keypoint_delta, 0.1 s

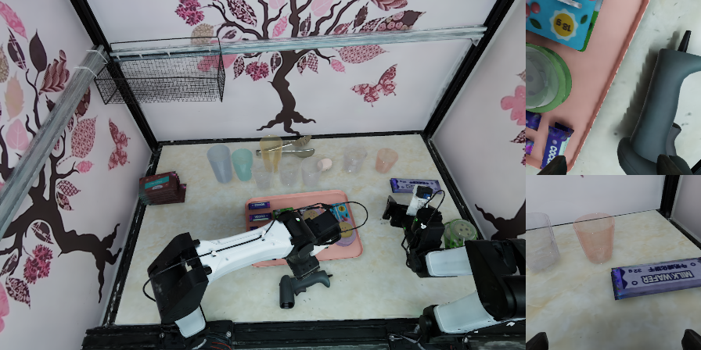R 407 789 478, 16 30 94, 98 6 -19, 90. L 57 780 294, 6 99 15, 47 11 -87, 61. Camera 886, -4 79 61, 100 5 0

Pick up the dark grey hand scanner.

R500500500 L513497491489497482507507481
